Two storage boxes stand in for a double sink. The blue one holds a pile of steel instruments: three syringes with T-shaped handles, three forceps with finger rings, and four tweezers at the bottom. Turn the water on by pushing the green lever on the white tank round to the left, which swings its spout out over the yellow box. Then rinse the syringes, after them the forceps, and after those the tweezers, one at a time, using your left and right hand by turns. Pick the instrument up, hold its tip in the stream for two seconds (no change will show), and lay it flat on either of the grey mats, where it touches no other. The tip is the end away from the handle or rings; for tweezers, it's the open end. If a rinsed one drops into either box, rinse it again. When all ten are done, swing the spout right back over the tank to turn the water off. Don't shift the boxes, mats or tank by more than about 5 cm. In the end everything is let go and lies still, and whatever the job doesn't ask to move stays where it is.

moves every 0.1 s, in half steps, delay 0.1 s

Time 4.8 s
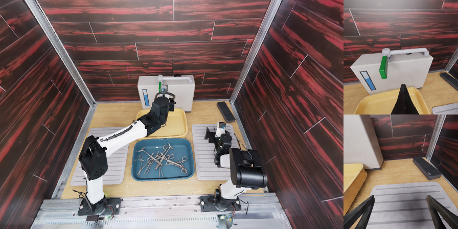C551 R567695379501525597600507497095 L492638399514513598599501486000

hold
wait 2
L499502528503498499500
L497502553505496498500
L496504576505492498500
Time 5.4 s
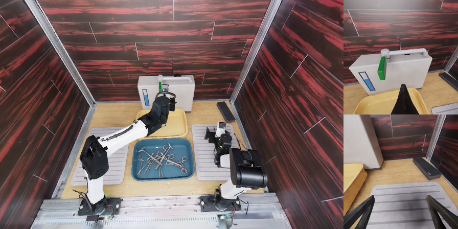C551 R567695379501525597600507497095 L494638400515512598599502485000

L487506588507490499500
L477500586507490499500
L472498577507492499500
L459494550505498498500
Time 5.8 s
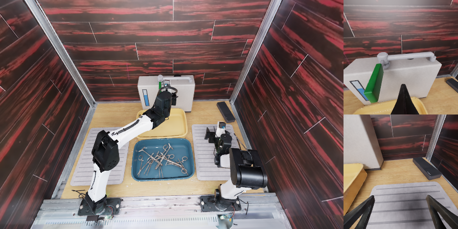C551 R567695379501525597600507497095 L495640411511510599599502488000

L449494528505504498500
L441494510503508497500
L437488500503512497500
L430458492508514492500
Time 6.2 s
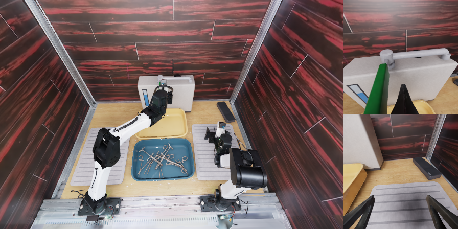C551 R567695379501525597600507497095 L489647419512513598599504487000

L422432489513514490500
L405428499515510489500
L394432510515506489500
L394434520515504489500
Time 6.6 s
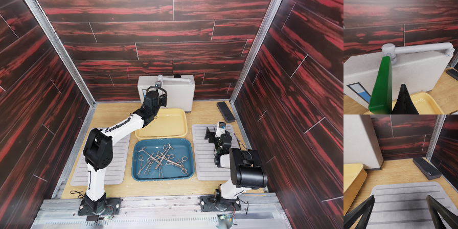C551 R567695379501525597600507497095 L483648417524516596597504475000

L396436526515504489500
L402440531515506489500
L411444532513506490500
L422446535512508492500
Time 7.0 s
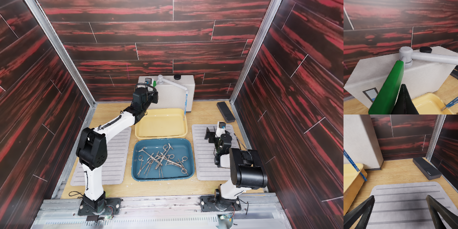C551 R567695379501525597600507497095 L472647423530515594595502470000

L426446541514506493500
L433446535513500495500
L435454542513496495500
L438468545510494496500
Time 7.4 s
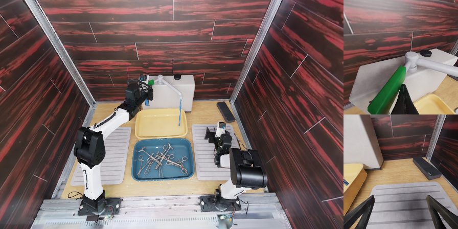C551 R567695379501525597600507497095 L468643426539513591592500461000

L440476549508494497500
L442480541508490497500
L443484537507490499500
L446484531505490498500
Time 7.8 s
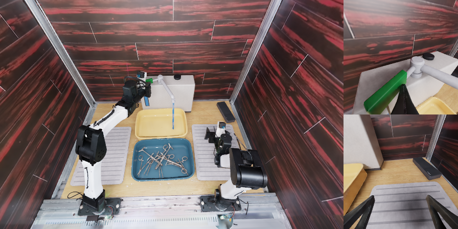C551 R567695379501525597600507497095 L466642430542511590591499458000

L446484536505490498500
L446484536505490498500
L447484534507490499500
L445484533507490499500
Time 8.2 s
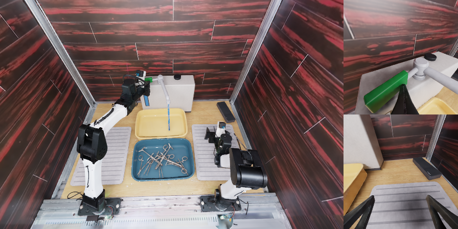C551 R567695379501525597600507497095 L465642433544511589590499456000

L447484528507490499500
L449484524507488499500
L450484520505486498500
L450484520505486498500
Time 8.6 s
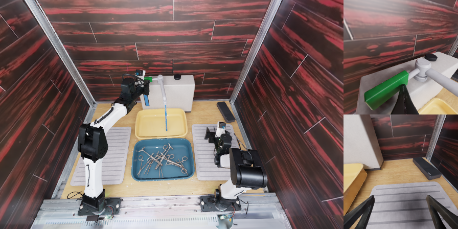C551 R567695379501525597600507497095 L464642434546511588589499454000

L450484520505484498500
L450484520507486499500
L453486519507486499500
L463488515505488498500
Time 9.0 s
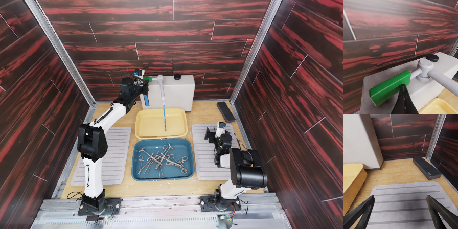C551 R567695379501525597600507497095 L462641435544511589590499456000

L481492509505492498500
L502496501
L504496500
L500500474497496501500
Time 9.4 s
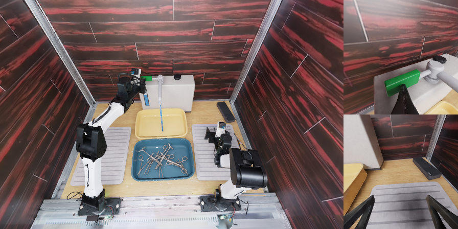C551 R567695379501525597600507497095 L457640437541509591591499459000

L498506447492496503500
L493510419484496506500
L503500395482502507500
L517482383482506506500
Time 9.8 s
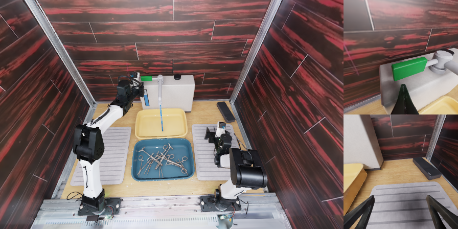C551 R567695379501525597600507497095 L453646433534516593594499466000

L526482376482508506500
L534504378478510506500
L545528378473512508500
L549542379468512508514
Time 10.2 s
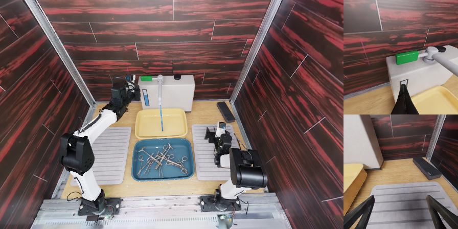C551 R567695379501525597600507497095 L449642421530520593595500470000

L547548379466512509507
L547548379465510507511
L547550379465508507505
L549554379463506506514
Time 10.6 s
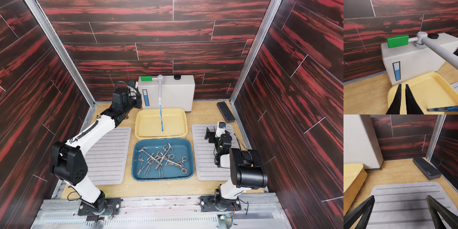C551 R567695379501525597600507497095 L453646406528534590595501470011

L549560379460504507510
L550566382460504507515
L547568383460502507510
L545570382460502507514
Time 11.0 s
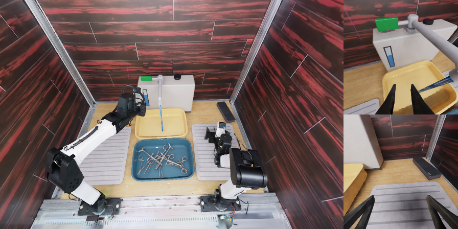C551 R567695379501525597600507497095 L458650395525545586596501471027

L543568383460500507509
L541566383460500507514
L539566382460500507510
L537562381461500505514
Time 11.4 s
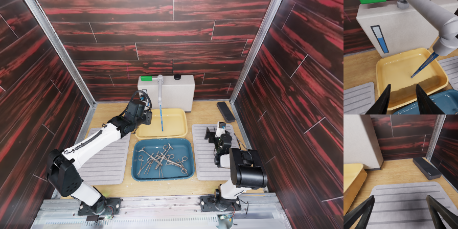C551 R567695379501525597600507497095 L465659382521559578597501474048

L534560382461498505509
L534558384462498508514
L534558384462498508510
L535558387462498508515
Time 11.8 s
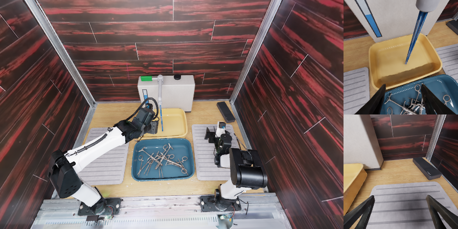C551 R567695379501525597600507497095 L470666371517569570597500476063

L533562390459496509510
L519554413466498509505
L513550417468498508509
L510544420472500510509
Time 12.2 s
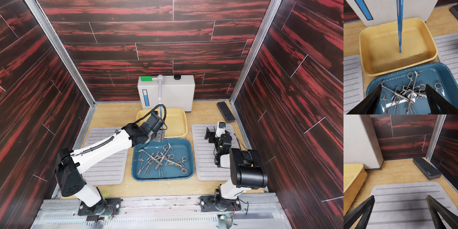C551 R567695379501525597600507497095 L477671361514578561598499479078

L515542417473502508505
L515536424475504509500
L510534430477502508508
L507530436477502508508
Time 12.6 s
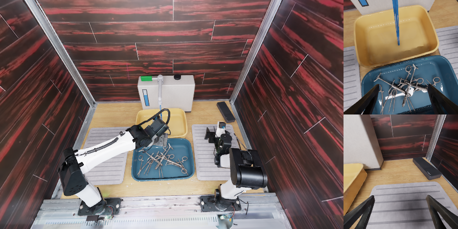C551 R567695379501525597600507497095 L479675355511582556598499481086

L507528436479504509500
L507528438479504509500
L505526437480506507500
L504526439480506507500
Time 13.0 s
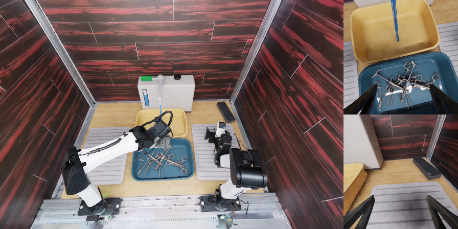C551 R567695379501525597600507497095 L480677352509584553599499484094

L504526439480506507500
L503524442480506507500
L504522445482508507500
L502518449482508506500
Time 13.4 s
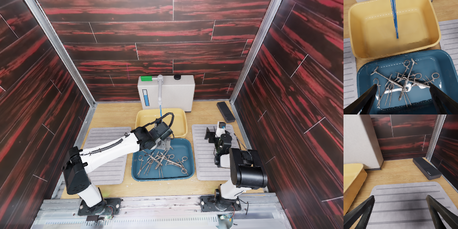C551 R567695379501525597600507497095 L481679350508585551599500485094

L501516451484508506500
L501516451484508506500
L501518451484508506500
L498516458485508505500
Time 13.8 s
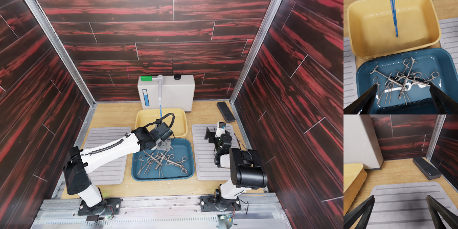C551 R567695379501525597600507497095 L481679349508586550599500485094

L495512472490504504500
L491508485492502503500
L493504491
L495502496
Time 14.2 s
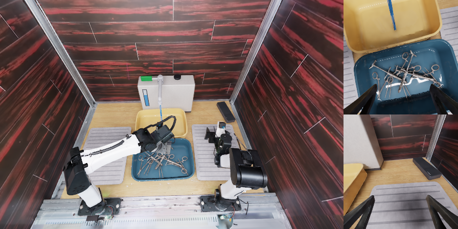C551 R567695379501525597600507497095 L481681344508589545598501482094

hold
hold
hold
L499510493491508505487
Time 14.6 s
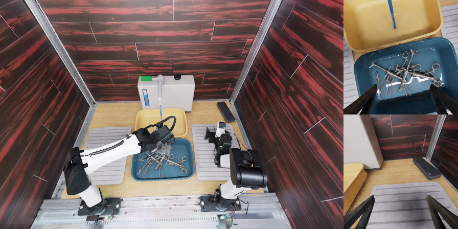C551 R567695379501525597600507497095 L481681344508590544598501481094

L499524487482516507487
L500534480471524512479
L502542479466528514486
L503542482463528515479
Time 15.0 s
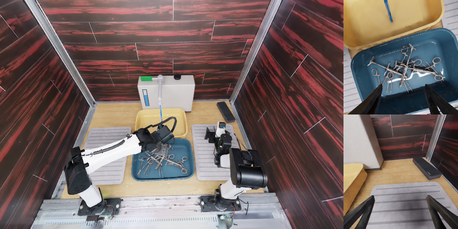C551 R567695379501525597600507497095 L481684341508593535597502474071

L503540482463530515485
L503534482465530511479
L501530481469526511486
L500526485472522510493
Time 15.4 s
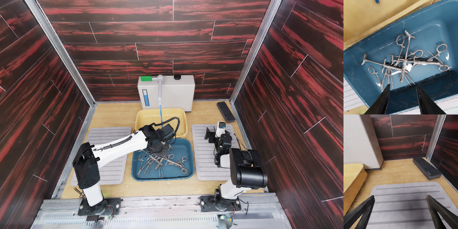C551 R567695379501525597600507497095 L482689339505598520593503463047

L500516489480516507500
L499514493482514506486
L498514495484512506486
L500516496482514506492
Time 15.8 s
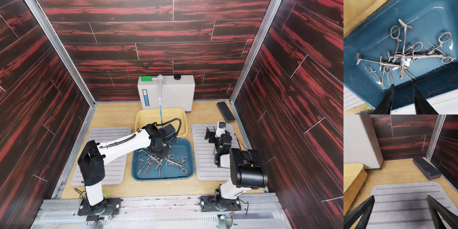C551 R567695379501525597600507497095 L482692336503600508589501454030

L500520496482514507500
L497518497484512506500
L498512499488508503500
L497506501492504503500
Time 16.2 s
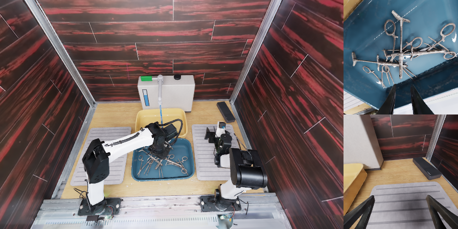C551 R567695379501525597600507497095 L482695335500600502586501449026

L498502504
L500502506
L500504506
L500504506
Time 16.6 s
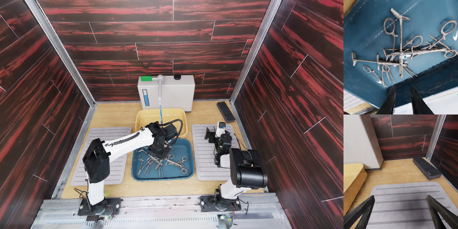C551 R567695379501525597600507497095 L482695335500600501585501448026

L498504504
hold
hold
hold
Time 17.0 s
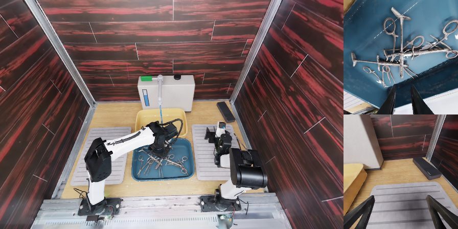C551 R567695379501525597600507497095 L482695336499600499585501448026

hold
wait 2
L501526507500500500506
L505550513500500500506
L506568516501500498507
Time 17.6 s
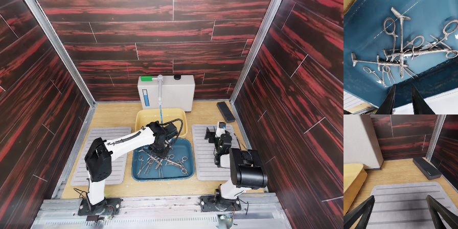C551 R567695379501525597600507497095 L482695336499600499585501448028

L505576513
L507564509
L510552508
L508540506
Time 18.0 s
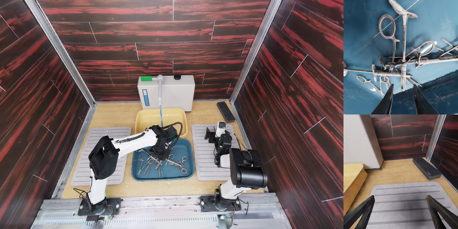C551 R567695379501525597600507497095 L482706338498600498585501448035

L505534504
L503530503
L500530500
L498530499
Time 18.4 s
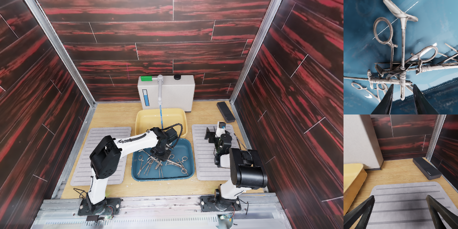C551 R567695379501525597600507497095 L483710339499600499585500448035

L499532497
L499532497
L499532497
L497524497
